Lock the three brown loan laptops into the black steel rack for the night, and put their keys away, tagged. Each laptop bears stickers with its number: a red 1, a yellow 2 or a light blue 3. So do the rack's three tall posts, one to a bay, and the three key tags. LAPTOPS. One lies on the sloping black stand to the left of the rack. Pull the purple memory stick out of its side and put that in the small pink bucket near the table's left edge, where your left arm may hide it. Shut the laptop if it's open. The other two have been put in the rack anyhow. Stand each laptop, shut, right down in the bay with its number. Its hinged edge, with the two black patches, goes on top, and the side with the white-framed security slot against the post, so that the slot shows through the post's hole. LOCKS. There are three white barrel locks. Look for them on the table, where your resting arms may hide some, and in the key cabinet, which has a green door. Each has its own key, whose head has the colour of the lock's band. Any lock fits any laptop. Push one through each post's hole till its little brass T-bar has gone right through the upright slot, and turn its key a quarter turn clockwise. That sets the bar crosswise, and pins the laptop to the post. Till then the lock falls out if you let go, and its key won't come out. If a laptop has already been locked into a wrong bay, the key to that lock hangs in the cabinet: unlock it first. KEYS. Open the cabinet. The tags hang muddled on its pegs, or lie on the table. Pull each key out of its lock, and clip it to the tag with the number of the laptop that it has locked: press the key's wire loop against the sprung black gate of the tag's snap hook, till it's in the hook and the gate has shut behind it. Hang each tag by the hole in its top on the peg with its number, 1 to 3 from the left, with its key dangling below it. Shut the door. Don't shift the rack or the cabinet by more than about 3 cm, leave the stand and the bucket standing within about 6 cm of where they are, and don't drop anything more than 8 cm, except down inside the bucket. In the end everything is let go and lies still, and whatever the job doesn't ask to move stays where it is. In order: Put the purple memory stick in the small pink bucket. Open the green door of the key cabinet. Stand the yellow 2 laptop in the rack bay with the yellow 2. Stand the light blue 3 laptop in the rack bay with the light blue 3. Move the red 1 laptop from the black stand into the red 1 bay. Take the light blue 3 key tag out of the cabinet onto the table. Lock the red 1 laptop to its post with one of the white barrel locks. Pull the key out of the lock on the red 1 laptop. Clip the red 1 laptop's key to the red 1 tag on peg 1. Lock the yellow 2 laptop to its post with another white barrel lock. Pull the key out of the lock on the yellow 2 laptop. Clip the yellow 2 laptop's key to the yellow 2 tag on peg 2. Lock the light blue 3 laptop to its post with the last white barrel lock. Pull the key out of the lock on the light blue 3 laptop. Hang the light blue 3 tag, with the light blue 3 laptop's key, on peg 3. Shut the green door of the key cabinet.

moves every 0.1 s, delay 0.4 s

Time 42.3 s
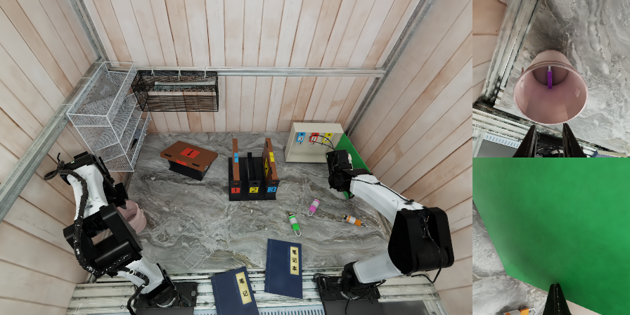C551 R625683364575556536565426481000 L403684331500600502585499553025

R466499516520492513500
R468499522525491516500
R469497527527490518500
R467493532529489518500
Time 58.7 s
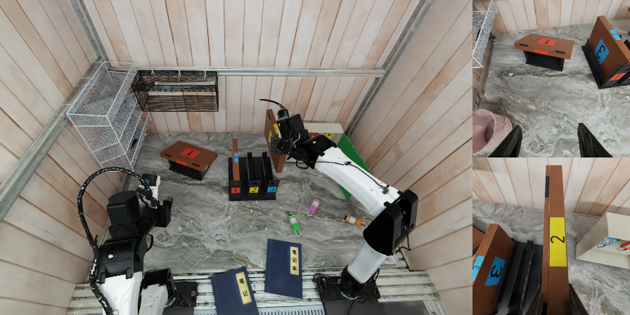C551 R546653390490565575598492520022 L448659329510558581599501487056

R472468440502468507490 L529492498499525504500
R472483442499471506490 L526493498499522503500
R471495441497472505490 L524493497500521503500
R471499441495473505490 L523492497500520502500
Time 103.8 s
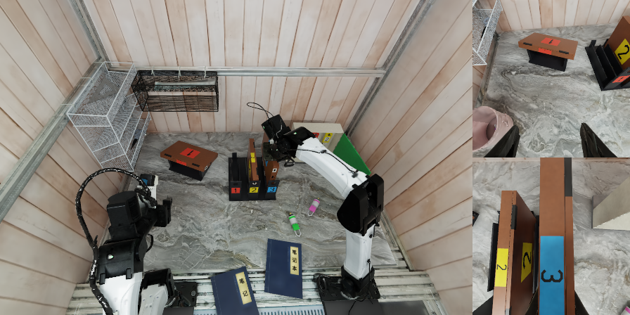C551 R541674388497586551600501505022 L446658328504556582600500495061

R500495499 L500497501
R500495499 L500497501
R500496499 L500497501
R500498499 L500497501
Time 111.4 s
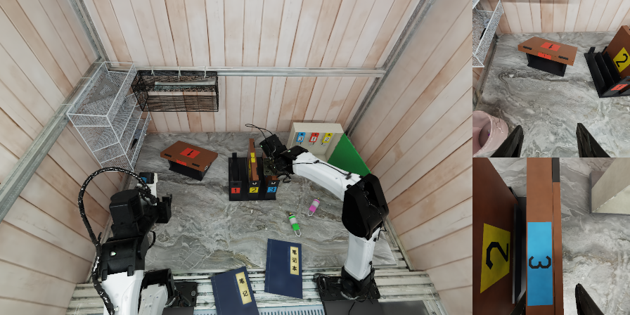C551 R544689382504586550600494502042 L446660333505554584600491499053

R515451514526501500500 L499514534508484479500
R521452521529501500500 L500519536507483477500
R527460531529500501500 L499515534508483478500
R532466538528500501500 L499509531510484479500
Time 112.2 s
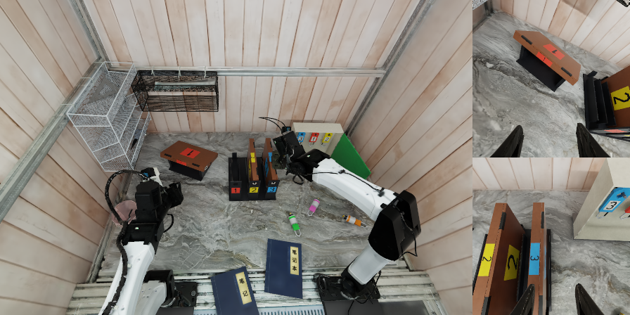C551 R553670385502567574600497501042 L448675352502549587588457522053

R517465529523496503500 L499505514506491488500
R515470529525495503500 L499506517507489486500
R515476530527495502500 L499509521507488484500
R514482526525495501500 L499512520506489485500
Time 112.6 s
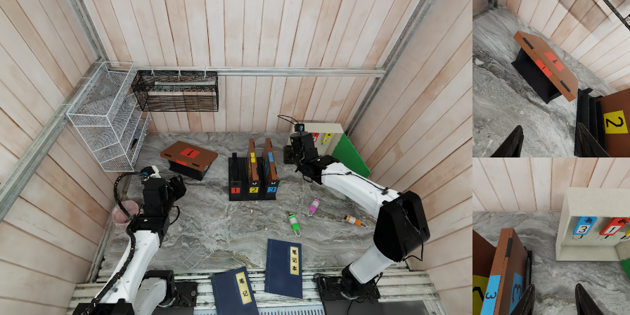C551 R565671395506555584600495497042 L448677359499544590577443528053

R512493525527496501500 L498514521506488483500
R507504523529496501500 L499510522508486482500
R501506518526496501500 L500507520507488484500
R500508515527497501500 L499508522508487483500
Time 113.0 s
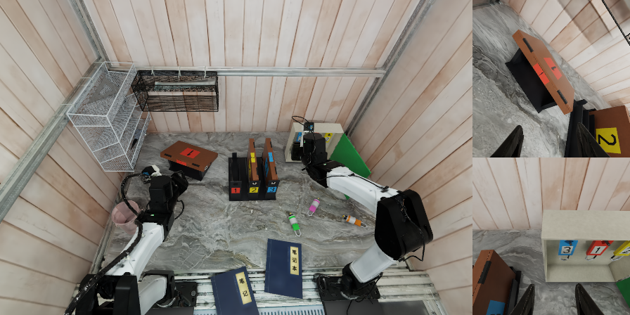C551 R573671402505541591600497496042 L448682366497542591567433533053

R499498513530497502500 L498504524509486482500
R499489511529497502500 L498500521509488485500
R500486507524498501500 L499498523509488484500
R499476506522498501500 L498494524510488484500
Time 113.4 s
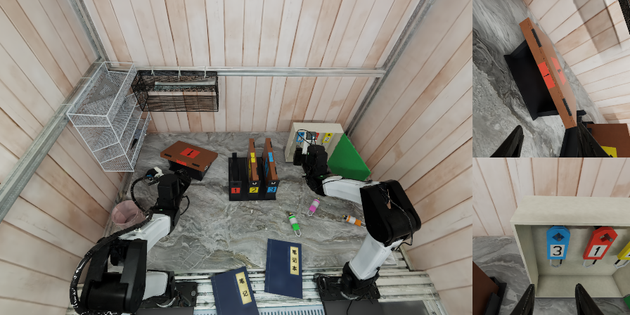C551 R576683406504529596600497497042 L449688372493540591553424538053

R498474505520498501500 L499498524509488484500
R498480503515498501500 L499498516507491488500
R499484502511498500500 L499498512506492489500
R499485501509498500500 L499497512506492490500
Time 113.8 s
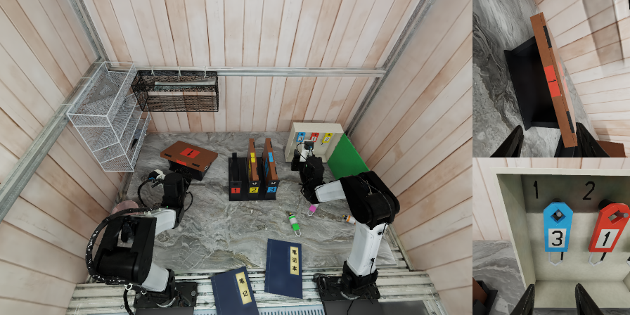C551 R577689408503513599600498497042 L449692379488538592538416539053

R499486501507498499500 L499499512505493491500
R499489500506498499500 L500501510504494492500
R498491500505498499500 L499501508503494493500
R498492500505499499500 L499500508503494493500
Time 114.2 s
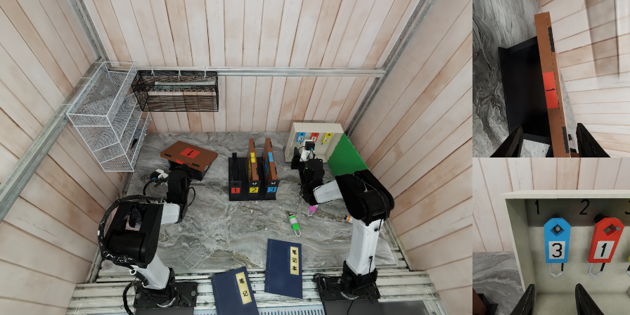C551 R577686408503506600600500497042 L449693383485535593526411538053

R499495500503499500500 L500501509503495494500
R499497500 L499501507503495495500
L499501504502496496500
L500499501502497497500
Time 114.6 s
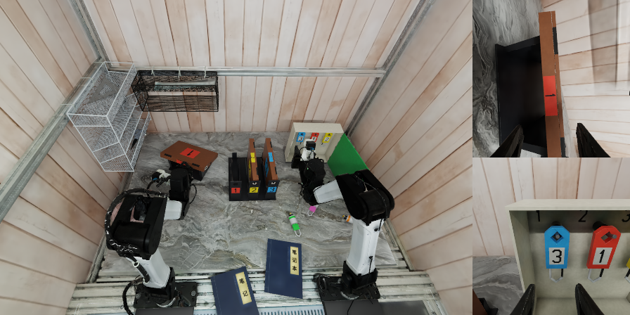C551 R577684409502502600600500498042 L449695386484534593519409537053

L500497501502498498500
L500498501
hold
hold
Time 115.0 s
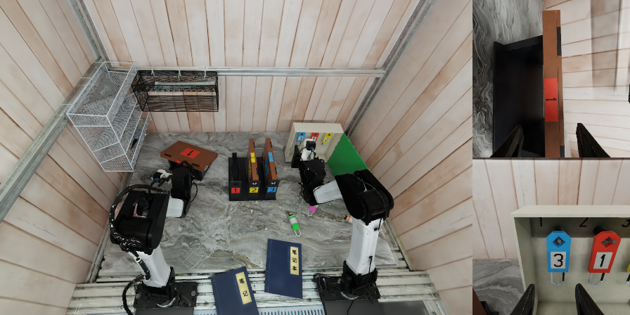C551 R576683409501500600600500499042 L449696388482533593514408536053

hold
L499501504
L498503508
L497505517
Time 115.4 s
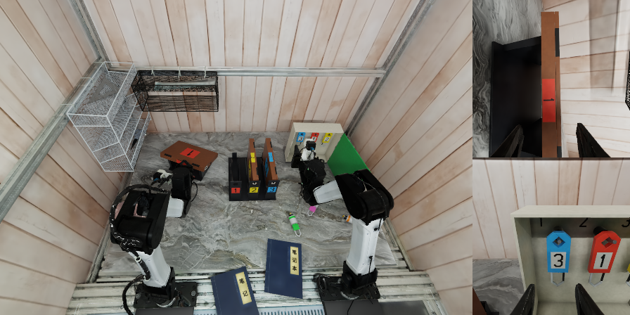C551 R576683409501500600600500499042 L449695388482532593513407535053

L495508523
L495509527
L493509527
L494508521
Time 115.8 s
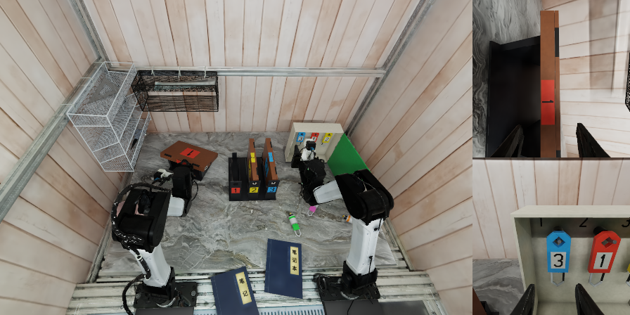C551 R576683409501500600600500499042 L449696391481532593513407535053

L497506516
L499505510
L499504507
L499504504
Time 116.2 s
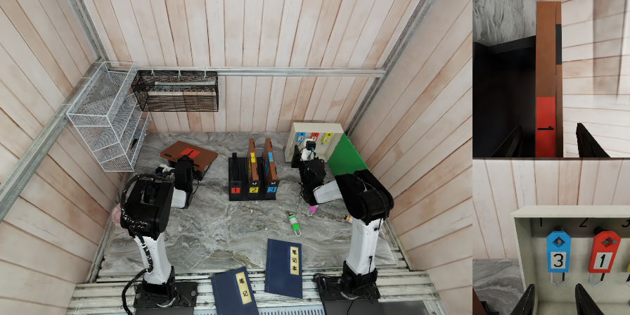C551 R576683409501500600600500499042 L447698400480532593512407534053

L498504501
L499504500
L499504500
L499504500
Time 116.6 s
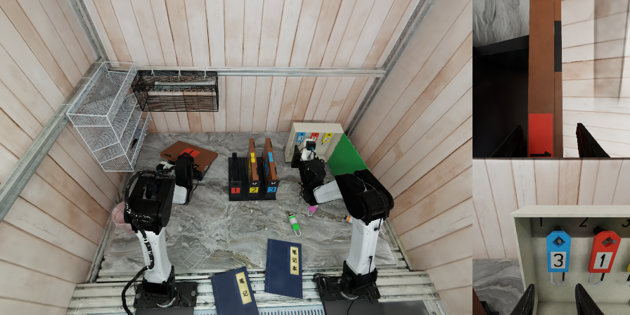C551 R576684409501501600600500499042 L447699402480531593512407534053

L499503500
L499503500
L500502500
L500502499499501501460
L500502499499500500460
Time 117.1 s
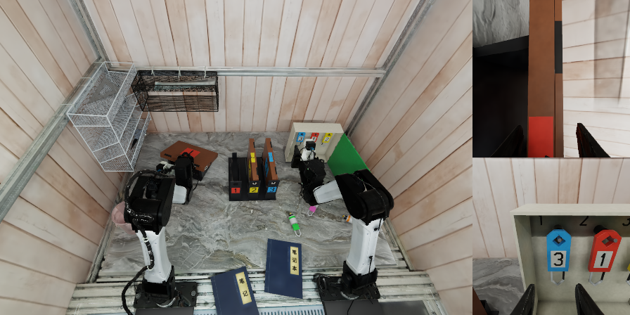C551 R576684409501501600600499499042 L447699403481531593512407534053

L500502499499500500466
L500501500499499500478
L500501500499499500479
L500501500499499500479
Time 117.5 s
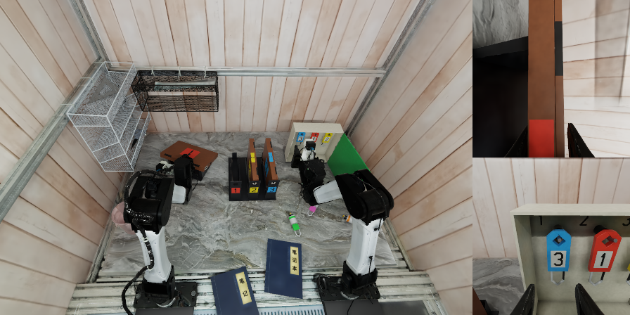C551 R576684409501501600600499499042 L447700403482532593513407535023

L500497501500499500490
L500493502
L501485504501499500490
L502477506
L503471507
L503465508
L502463507503499498490
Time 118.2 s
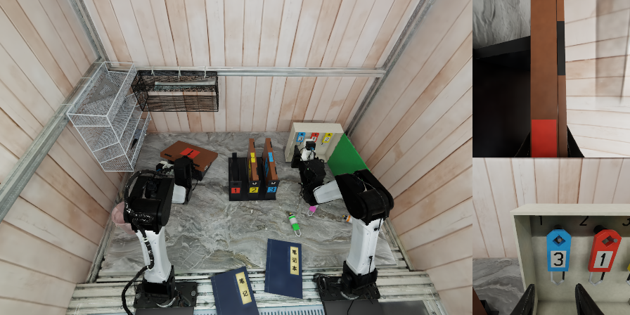C551 R576684409501501600600499499042 L447700403482532593513407535023

L502462507505499498490
L502464506506499498490
L502466506508499498490
L501466506508499498490
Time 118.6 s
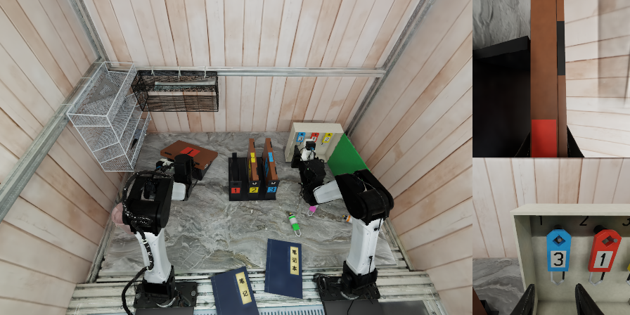C551 R576684409501501600600499499042 L447698404481537591514409540023

L501467505509499498490
L501467505509499498490
L502467505509499498490
L501468505509499498490
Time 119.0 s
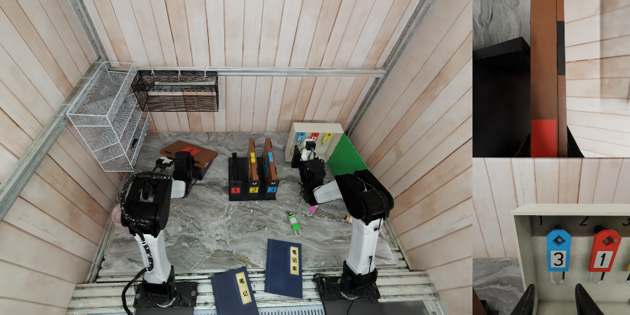C551 R576684409501501600600499499042 L447697404481539590514410542023

L501469505509499498490
L501471507510499498490
L501472508510499498490
L501473508510499498490
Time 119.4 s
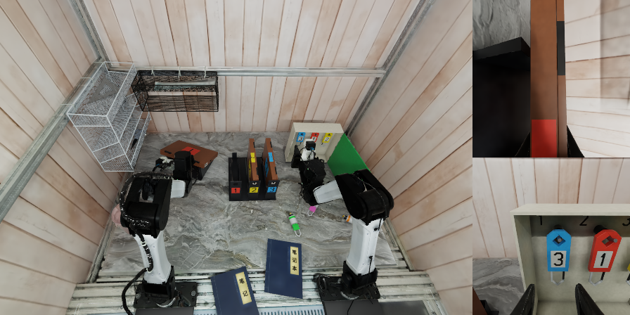C551 R576684409501501600600499499042 L447697404481540590514411543023

L500474508510500499490
L500475508510500499490
L500479508509500499490
L500484506507500499490
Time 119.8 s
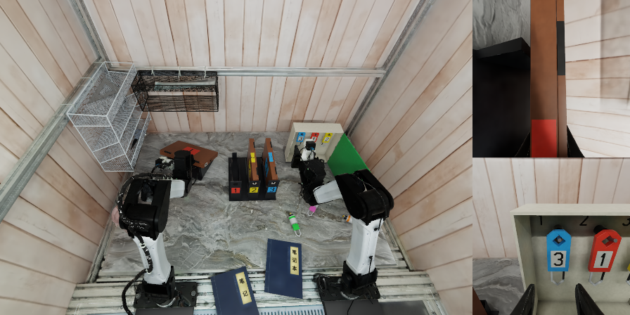C551 R576684409501501600600499499042 L447696403481541589513411543023

L500488504505500500490
L499493502503500500490
L499497501
hold
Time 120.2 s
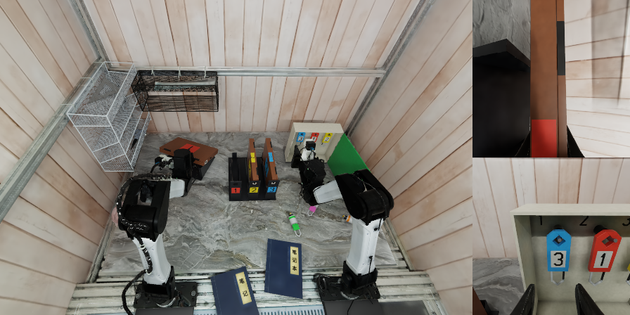C551 R576684409501501600600499499042 L447691405481536591513409539023

hold
hold
L503498498500501502490
L506496496499502503490
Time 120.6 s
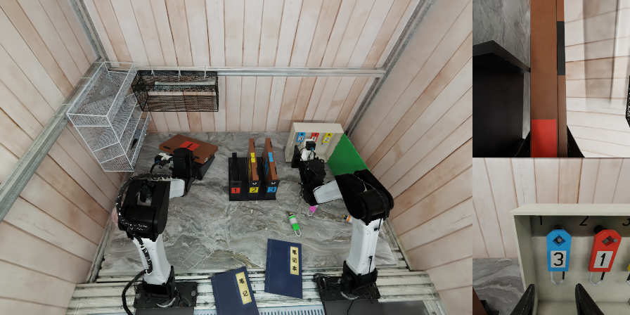C551 R576684409501501600600499499042 L447690405481534592513408536023

L511491491498505507490
L517488486496508511490
L525488478492511516490
L529493472489514520490
L531502468485515523490
L530511466482515525490
L529517469479515527490
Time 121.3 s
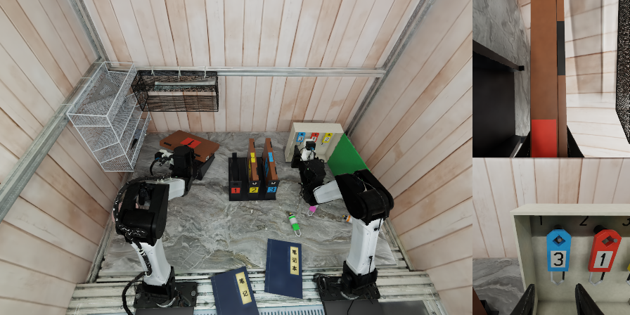C551 R576684409501501600600499499042 L451681404484529594520407532023

L528520473478514528490
L526518479479514528490
L525511485481513527490
L525502488484514526490
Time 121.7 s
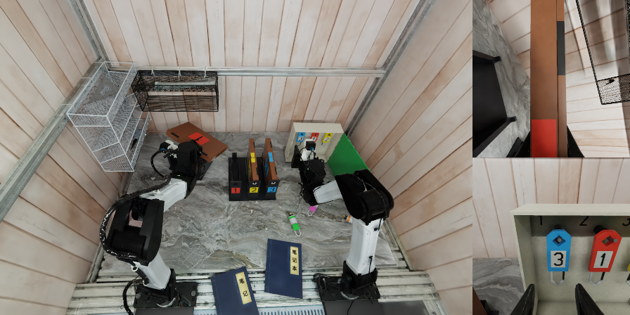C551 R576684409501501600600499499042 L463669398493529596541414529023

L525496488485514526490
L526494487485514527490
L525496487484515528490
L526500489484515529490
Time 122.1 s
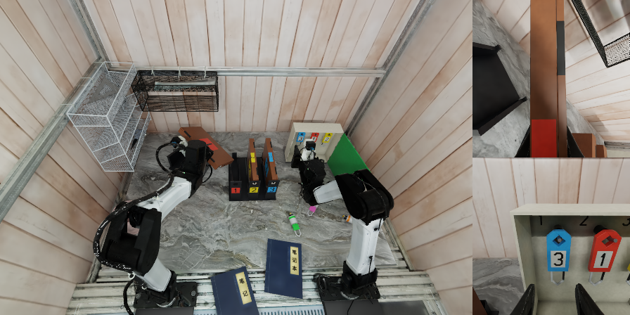C551 R576684409501501600600499499042 L473668394499540591563429532023

L526506491482514530490
L526514496481513530490
L527524501479513531490
L528532502478513532490
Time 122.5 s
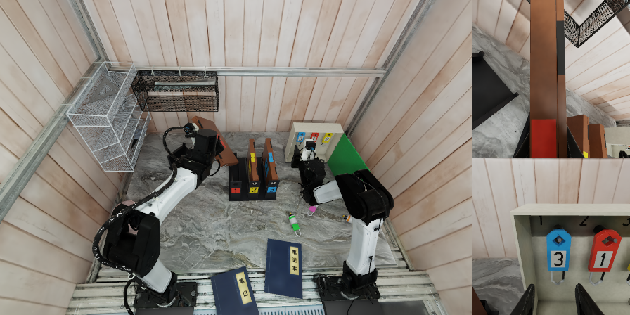C551 R576684409501501600600500499042 L483656393505544590580444523023

L528534502477513534490
L524533500478512532490
L520532499479511531490
L509535495481508526490
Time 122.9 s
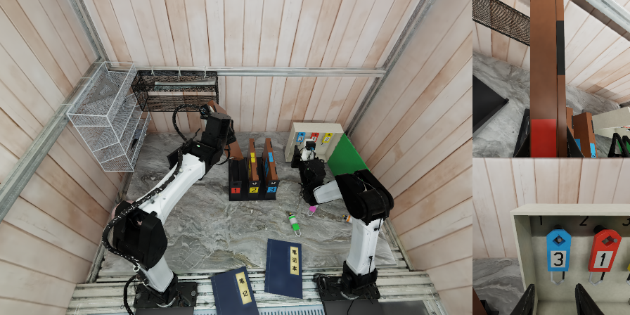C551 R576684409501501600600500499042 L495645395508547588591461513023

L500540493482504523490
L492547491483502520490
L490550492483500518490
L491555492482500515490
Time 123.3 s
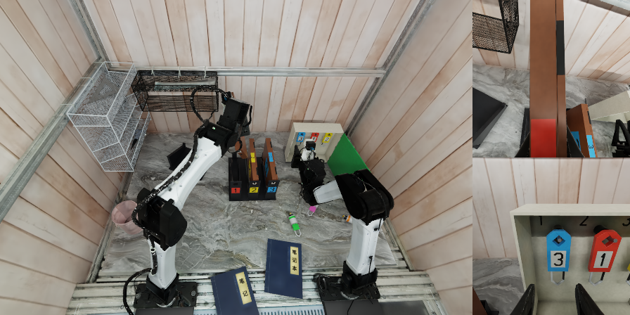C551 R576684409501501600600500499042 L506640399510554584597478503023

L492559493482500514490
L493567492479500513490
L494575490476500512490
L494572490477501512490
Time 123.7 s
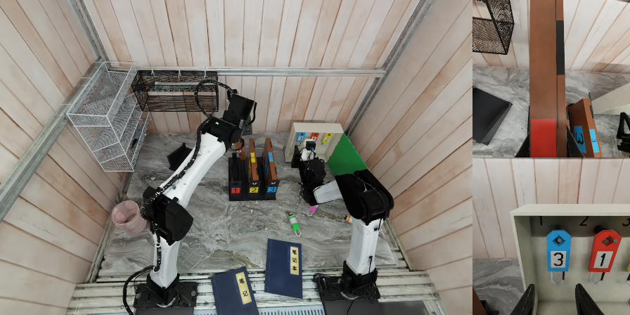C551 R576684409501501600600500499042 L506642398508558581599484502023

L495578487474501511490
L495579485473501511490
L493570485476501510490
L492569485476501510490
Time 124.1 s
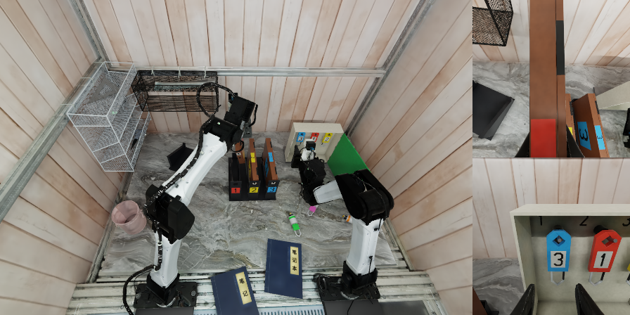C551 R576684409501501600600500499042 L506648398507563577599487502023

L490566484477500510490
L489565484477500510490
L488567484477500510490
L488566483477500510490
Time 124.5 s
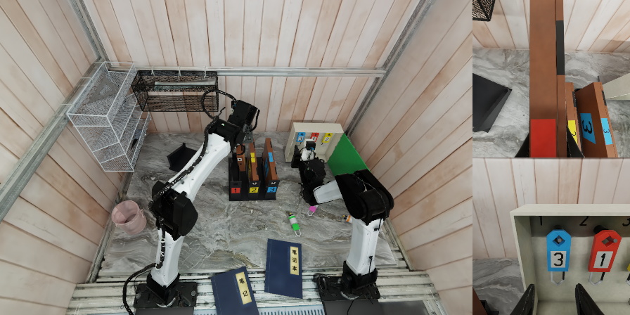C551 R576684409501501600600500499042 L508656397508570571599488501023

L488564482477500510490
L488560481478500511490
L488561481478500511490
L487560480478500511490
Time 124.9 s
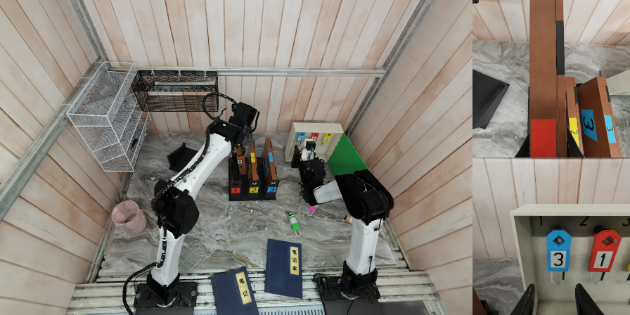C551 R576684409501501600600500499042 L508660397508573568599487502023

L487559480478500511490
L487556480479500510490
L486554481480500511490
L486552481480500511490
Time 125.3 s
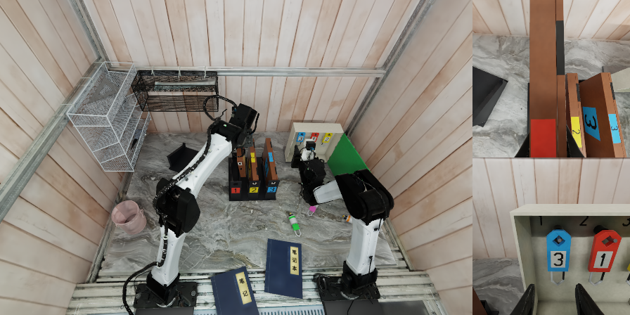C551 R576684409501501600600500499042 L508663397508576565599487502023

L486551481481500511490
L486551481481500511490
L486549481481500510490
L486546481482500510490
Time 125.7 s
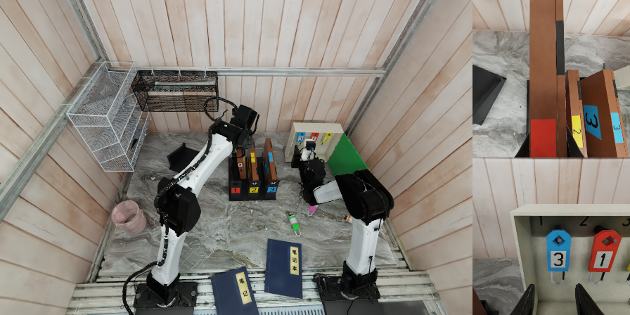C551 R576684409501501600600500499042 L508665396509577564599487502023

L487537480484500509490
L488524481488500507490
L490512483491500505490
L493507487494500504490
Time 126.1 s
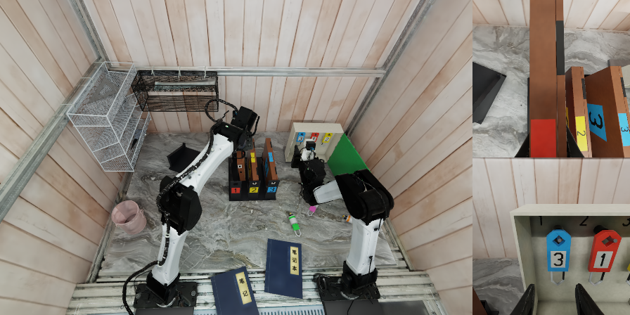C551 R576684409501501600600500499042 L508671396506581559599490503023

L495503490496500503490
L496501493
L498499496
L498498497
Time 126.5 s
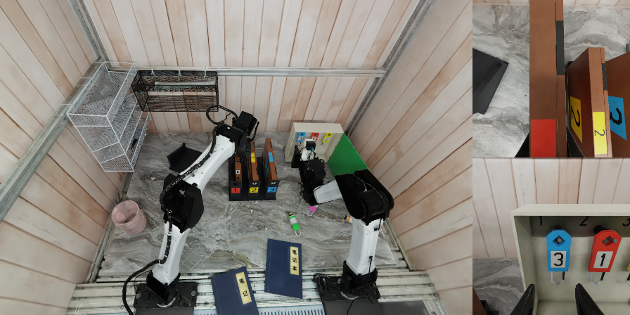C551 R576684409501501600600500499042 L506677393502586552600495504023

L499497499
L500496500
L500496500
L500496500
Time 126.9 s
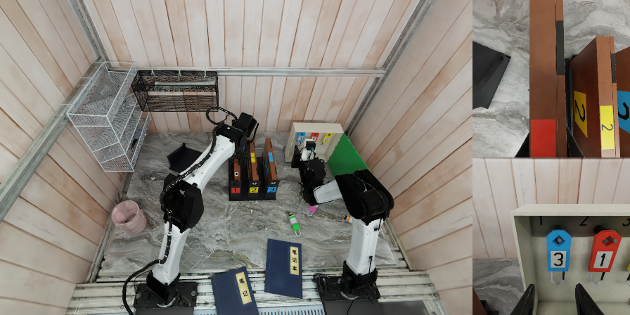C551 R576684409501501600600500499042 L505678392501587549600497504023

L498498500500499501490
L496501499499499502490
L496505499498498503490
L497509500499498503490
L497514500499498503490
L497520501499499503490
L497525501
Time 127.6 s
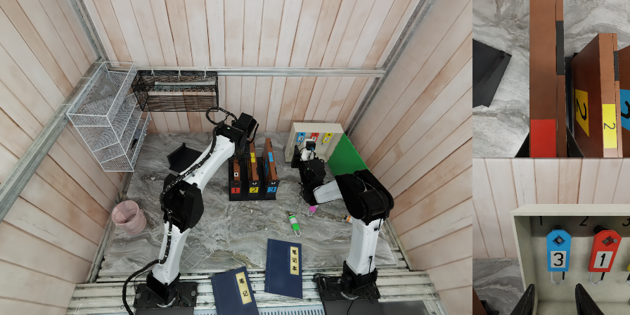C551 R576684409501501600600500499042 L505678391501587549600497504023

L499524501500499501490
L500517501
L499512499502499500490
L499508499
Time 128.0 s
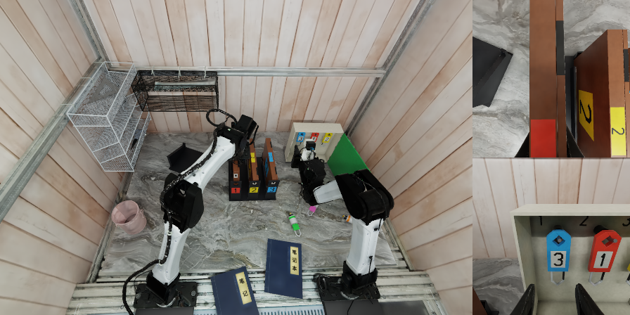C551 R576684409501501600600500499042 L504683391498588548600499505023

L499507499504499500490
L499503498504499500490
L498501498503499500490
L499503499
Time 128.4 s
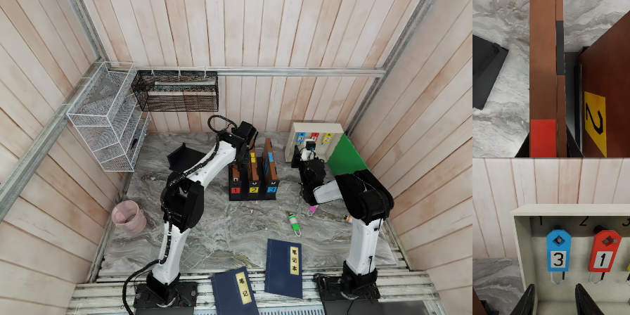C551 R576684409501501600600500499042 L504690391498588548600500505023

L499505499503499501490
L499507499503499501490
L499506499
L499505500
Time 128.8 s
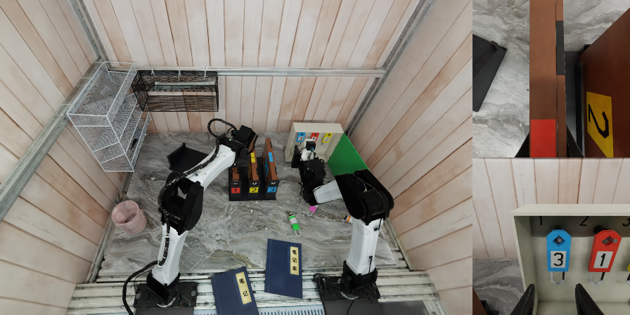C551 R576684409501501600600500499042 L504691391498587550600499505023

L499506500
L499506500
L499506500
L499506501
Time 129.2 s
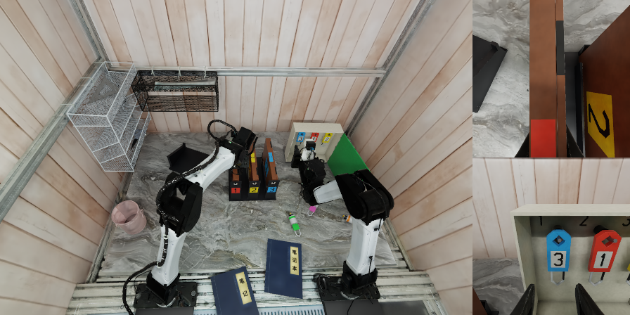C551 R576684409501501600600500499042 L504691390498586552600499505023

L499506501
L499506501
L499506501
L499506501
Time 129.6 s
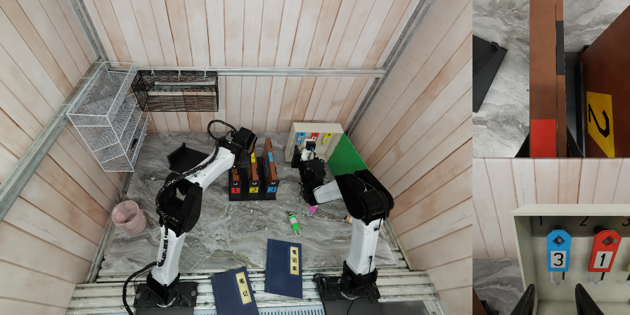C551 R576684409501501600600500499042 L503691390499585552600499505023

L499505501
L499505500
L499505500
L499505500
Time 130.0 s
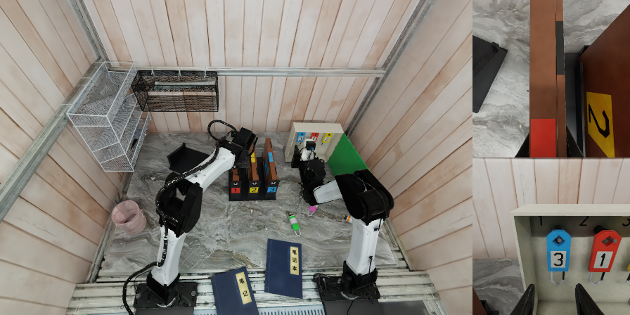C551 R576684409501501600600500499042 L504691390498585553600499505023

L499505500
L499505500
L499504500
L499504500
L500504499
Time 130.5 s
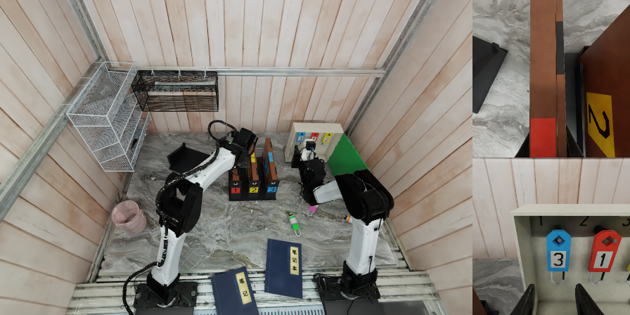C551 R576684409501501600600500499042 L504692391498585553600499505023

L500504499
L500504499
L499504500
L499504500
L500504499
L500503499
L500503499499500500521
L499503500499500500521
L500503499499500500518
L500504494496503501500
L500504493496504502500
L500503493496504502500
R501500503 L500501491496504502500
R501500505 L500497491496503501500
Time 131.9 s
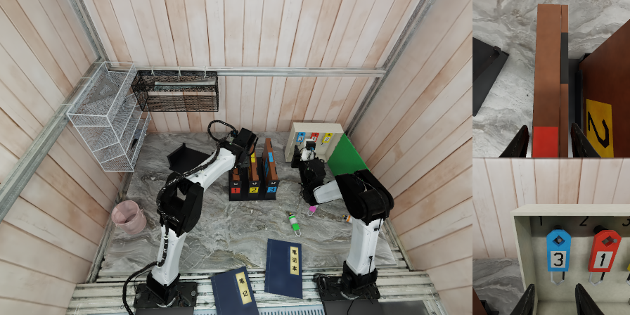C551 R577684409501501600600500499042 L504691392497583556600498509042

R502501512 L501486489497503500500
R503501519501501500500 L501475488498502500500
R503502524 L503463487
R502511525 L504453487501502498500
